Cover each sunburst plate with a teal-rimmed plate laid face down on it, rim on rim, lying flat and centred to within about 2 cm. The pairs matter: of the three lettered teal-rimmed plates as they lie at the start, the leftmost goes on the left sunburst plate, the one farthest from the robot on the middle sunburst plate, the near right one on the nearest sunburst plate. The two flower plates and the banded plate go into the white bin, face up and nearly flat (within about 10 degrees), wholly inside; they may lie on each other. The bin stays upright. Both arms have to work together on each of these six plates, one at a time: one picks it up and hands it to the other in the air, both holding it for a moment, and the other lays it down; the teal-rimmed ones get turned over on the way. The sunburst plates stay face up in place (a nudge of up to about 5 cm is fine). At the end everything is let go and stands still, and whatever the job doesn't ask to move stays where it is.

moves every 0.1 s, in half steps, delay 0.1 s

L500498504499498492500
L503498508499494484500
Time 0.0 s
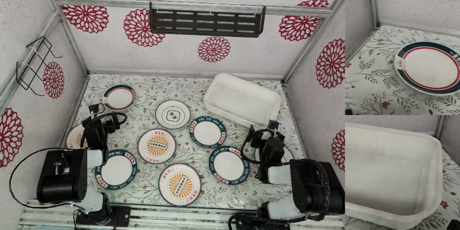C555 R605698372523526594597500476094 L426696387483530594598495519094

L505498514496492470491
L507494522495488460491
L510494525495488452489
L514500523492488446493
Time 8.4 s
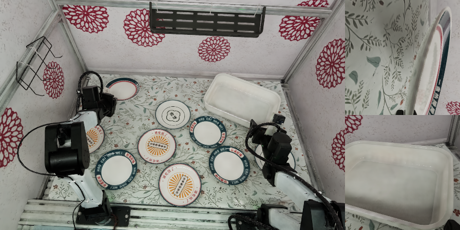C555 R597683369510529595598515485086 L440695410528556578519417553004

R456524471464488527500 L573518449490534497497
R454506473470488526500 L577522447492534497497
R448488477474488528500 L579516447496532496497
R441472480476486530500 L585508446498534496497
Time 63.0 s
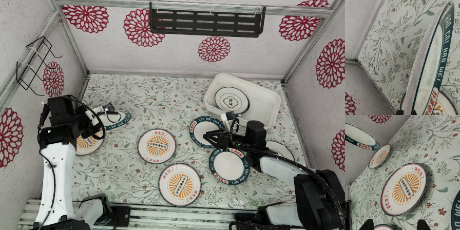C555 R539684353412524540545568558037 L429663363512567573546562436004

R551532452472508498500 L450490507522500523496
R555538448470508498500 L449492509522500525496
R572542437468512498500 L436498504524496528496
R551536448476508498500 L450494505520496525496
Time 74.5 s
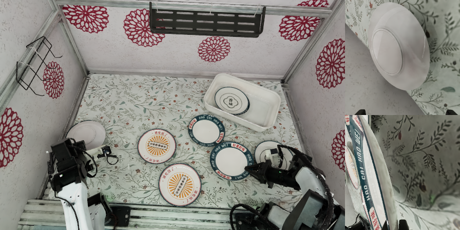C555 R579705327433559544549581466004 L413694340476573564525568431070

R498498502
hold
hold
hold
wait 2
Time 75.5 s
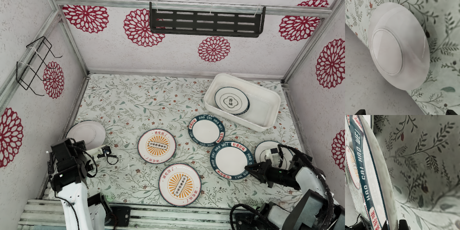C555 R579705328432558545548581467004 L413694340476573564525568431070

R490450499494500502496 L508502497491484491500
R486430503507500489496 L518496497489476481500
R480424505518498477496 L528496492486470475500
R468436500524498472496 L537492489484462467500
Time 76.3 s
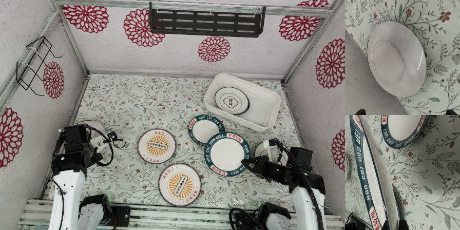C555 R567685327439557554565576493004 L424685344481582555552556435070

R470466536536518464496 L550488473477444457500
R471460548542522463496 L554486474475446458495
R472448560550528463496 L556484472475446458495
R496450564544534473496 L538496471480458469500
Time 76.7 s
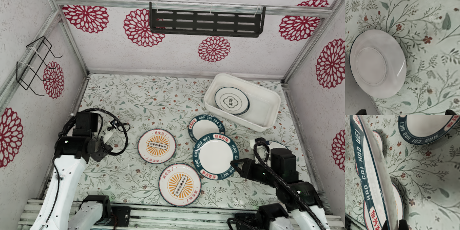C555 R555683325443561555576564509004 L434680344489589545574538444066

R493440571553536476496 L540494471480458467500
R485432575559536476496 L546490471478458465500
R457426569566528471496 L561480478475456460500
R446416568570524475496 L567476479475456456500
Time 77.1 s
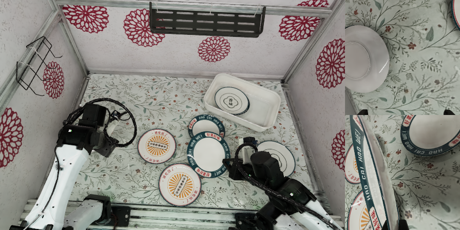C555 R547684326452562562586548520004 L442675344495592539587523456066

R451408575575530479496 L566480473473454456500
R449398578579530485496 L566480473473452456500
R443396572579526487496 L564482474471452456500
R440398566579522489496 L563482476471452458500
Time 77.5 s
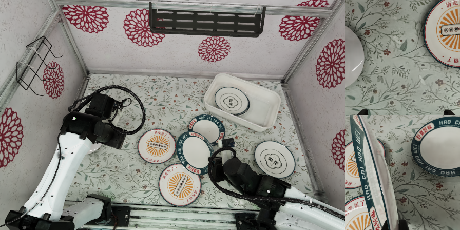C555 R536684331461556573592524531004 L453669344508594533596501473066

R440402560577520489496 L561482476471454458495
R438402556578520491496 L561482476471454458495
R437410550576518491496 L559480482473454458500
R437412546574518491496 L559480488475454458500
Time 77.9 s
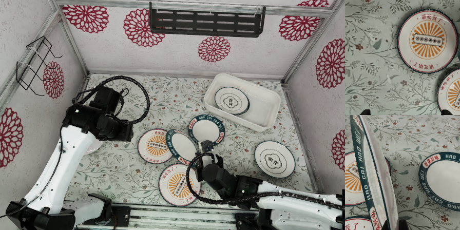C555 R523685336465542584592498539004 L462664343522593529598479494061

R441418542572516493496 L560480492475456456500
R448422538568518495496 L554482494477458457500
R470418530557518506496 L542490497482468467500
R482416527553518506496 L540490493482468467500
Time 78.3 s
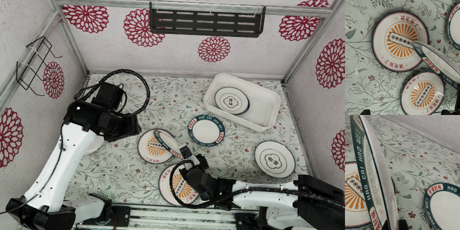C555 R512687339465527590587473542004 L470660343534590529591461515061

R490418527548518505496 L538490491482466465500
R499428520539518507496 L529494490484474473500
R509436515529520510496 L529496490484472471495
R517432511521520519496 L527500488482474471495
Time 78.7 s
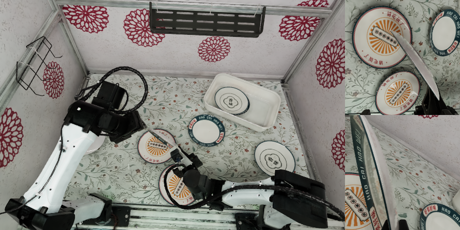C555 R508684342464516592584462539004 L475657344542586530582450528059

R519438511517520521496 L525504488482476473500
R519446509513520521496 L523506490482476473500
R521450509511520521496 L524506492482474473500
R518454507509520519496 L522506493482474473500
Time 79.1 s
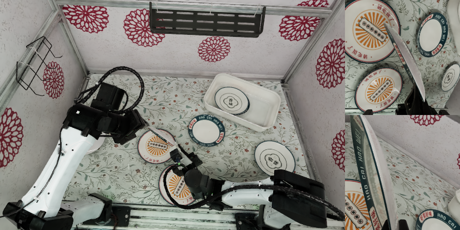C555 R508681342466512593585462536004 L478656343549581531570442541057

R518464505509516517496 L522504495482470467500
R516474505507514514496 L520506497481466463500
R514484505505510508496 L516506497482468465500
R510494503500506502496 L512504497484472469500
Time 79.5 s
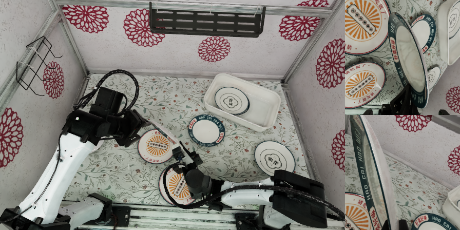C555 R510676343471506596590468529004 L481655343556575535554435554057

R504502500 L510504499489482479500
L506508498489490489500
L504510498492496495500
L502514498492498497500
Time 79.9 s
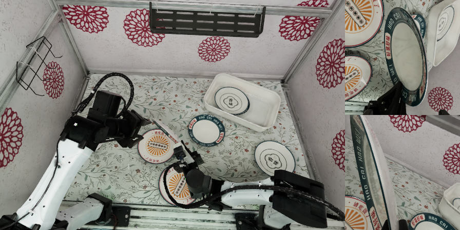C555 R511676343473506596590468528004 L482654343559571537545432558057

L502514496494498496500
L500514498494498498500
L500514496494498498500
R496498498 L498508496
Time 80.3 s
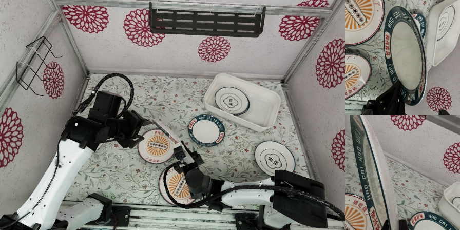C555 R511676343473507596590467528004 L482655343560571536544433560057

R496498500 L498506498
hold
hold
hold
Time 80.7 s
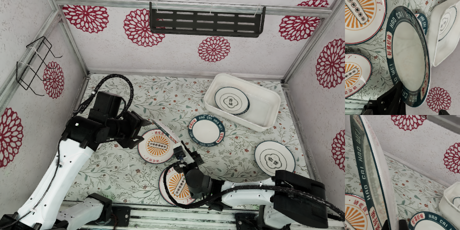C555 R511676343472507596590467528004 L482656343560572536543434561057

hold
hold
hold
hold
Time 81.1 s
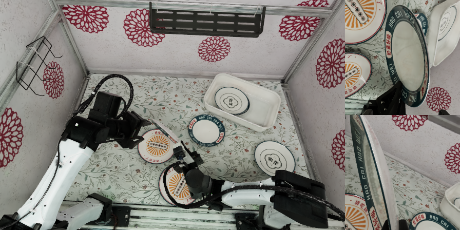C555 R510676343472507596590467529004 L482656343560572536543434561057

hold
L521500521504502502500
L541498541506502502500
L543498545506500502500
L543506547508498499495
L537506542510496497495
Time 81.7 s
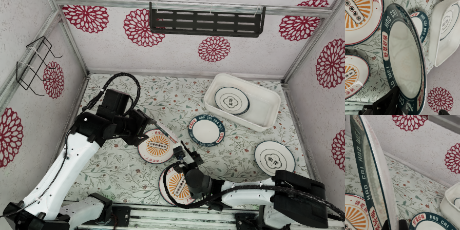C555 R510676343472507596590467529004 L487658347560572534545434561055

L537512538510498497500
L526520530
L522522527502496502493
L520516523504496502493
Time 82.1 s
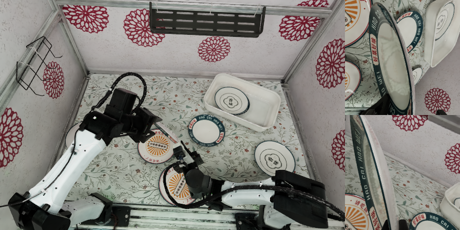C555 R510676343472507596590467529004 L492660350562570535544432559050

L521516521
L519518519
L517518519
L513514517
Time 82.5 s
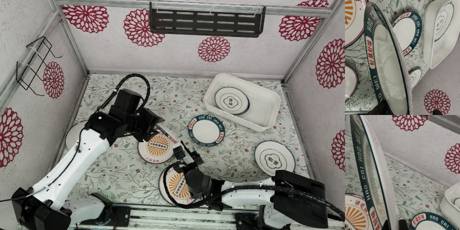C555 R510676343472507596590467529004 L494662352562570536543431558047

L509510513502498502484
L507508512502498502484
L507504508502500502461
L507504508500500500469
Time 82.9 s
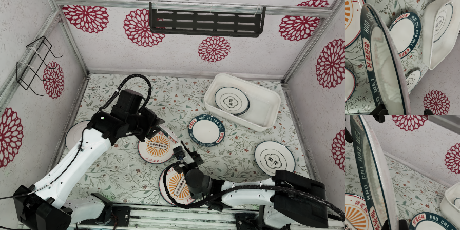C555 R510676343472507596590467529004 L495662352562569537543431558013

L506500506502500500488
L506498506502500498500
L506498504
L506498506
L506498504
L506498504
L506498504
L508498503
L506498504
L504498504
L504498504
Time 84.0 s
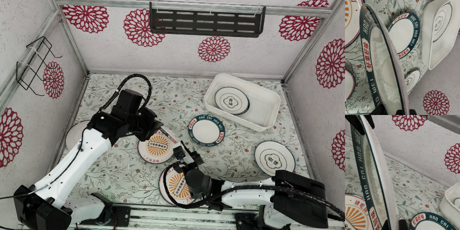C555 R510676343472507596590467529004 L495662353562569537543430558005

L504498504
L502498504
L502498504
L502498504
L502498504
L502498502
hold
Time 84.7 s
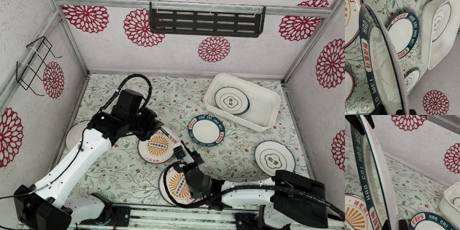C555 R511676343473507596590467528004 L495662353563568537543430557005

hold
hold
R498500498500498500516
R500500498500498500516
R502500494500498500531
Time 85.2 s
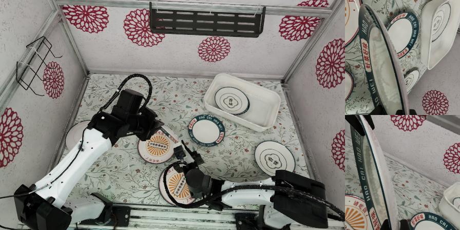C555 R510675343472505596591469528018 L496663353563569537542430558005

R503510492500500496519 L498496500
R503518492497500492510 L496494500
R504524494497500490500 L496494500
R506526496497502488500 L504478474510512495496
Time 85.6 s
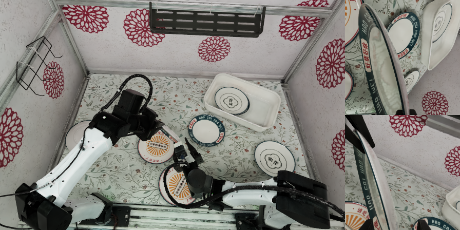C555 R510673343471503596591472529037 L496663353562569537542431559005

R508526495497502488500 L510462447517524491496
R508526495497502488500 L511464449515522491496
R514524477495502488500 L516472433517528489496
R523522458495504490500 L521490424515530489496
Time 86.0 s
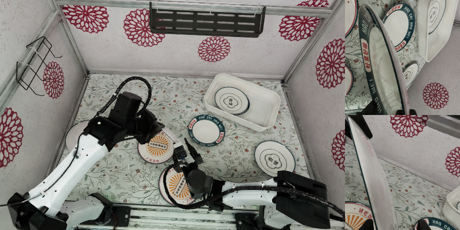C555 R510673342470504595591471529037 L497658347568563537543425550005

R529516450495504492500 L523502418513530489496
R527504460490506505500 L522504414517530487496
R526502474485510513500 L523506418521530487496
R523504482481510517500 L521510424521528487496
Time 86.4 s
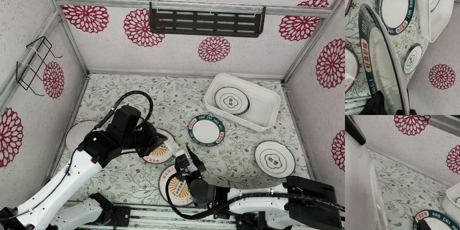C555 R511673333468506594591473533037 L500660334576557532545419538005

R530506496477514522500 L521528422519530489496
R539504507474518528500 L519544421517532491496
R541500515474520530500 L517554419510532495496
R554506524469522538500 L518568405506544498496
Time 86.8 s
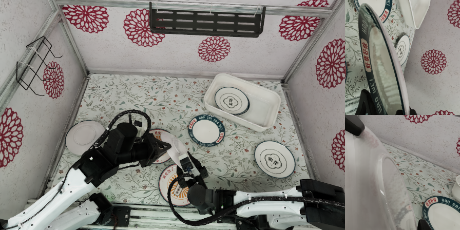C555 R512677329465517592591481538039 L502659328583542536537409520005

R567510536463524547500 L519584390506558500496
R581508545460530557500 L515598399504560504496
R594506554458536565500 L512608405503560508496
R604500563459544575494 L508626411497558518496
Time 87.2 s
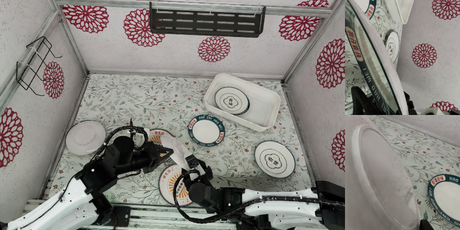C555 R517684328462535585589489544042 L505663325588531535529405511006

R617496574458554583493 L502640414496554524494
R605482573471558576493 L497626420494548528492
R500500500500500500495 L500500500500500500492
R500500500500500500500 L500500500500500500492
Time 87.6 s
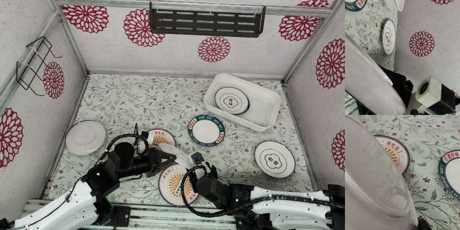C555 R521690328456547577587503548038 L507666322593524528523403505009

R487498493507502491500 L494508496498500506492
R490500497504504496500 L494514494501502508493
R492494503 L496510498502502506494
R494488504 L496506500504500506494
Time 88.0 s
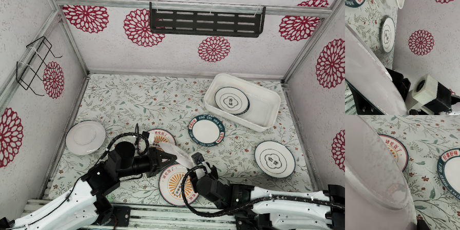C555 R521692327458547578587496549036 L507667322593526527525403508006

R494486506500504504500 L498504500504500504495
R494486506500504504500 L498504500504500504495
R490480505508506499500 L496504500504500504495
R486476505516506495500 L498504500504500504495
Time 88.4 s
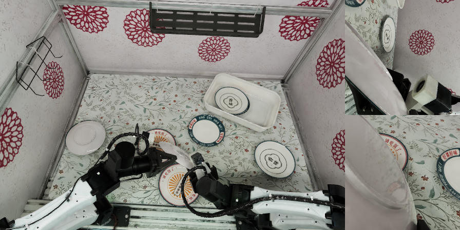C555 R521691327460547578587495548036 L507667322593526527525403508006

R488472503525508490500 L498504500
R490468503531506486500 L500504500
R494466500535506484491
R496468502537508479491 L502494502
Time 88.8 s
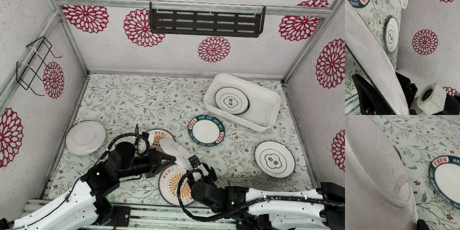C555 R521689327466540585588481544032 L506669321592529527528404507005

R500474502535508478489 L502490502
R500476500533508480493 L502490502
R500480500527506482491 L502490502
R500480500523504486494 L502490502
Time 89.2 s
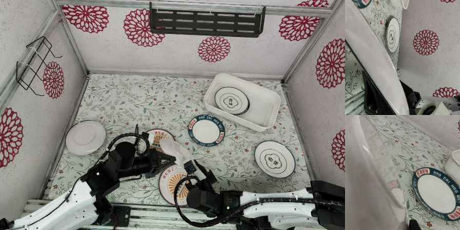C555 R521687327474530592586463536020 L506669321592529527528404507004

R498486500516502493492 L502490502
R496490500508500499494 L502492502
R494496496504498502495 L500496500
R492498497500498506500
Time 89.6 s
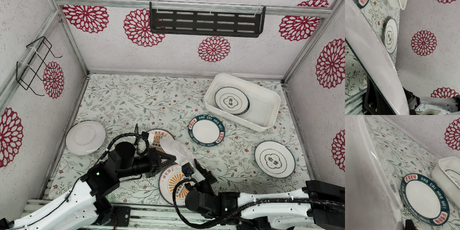C555 R522685328478525594584455532015 L506668322592527528526404507004

R492500495499498508500
R492502495499496508500
R492502495499496508486
R492500495499496508486
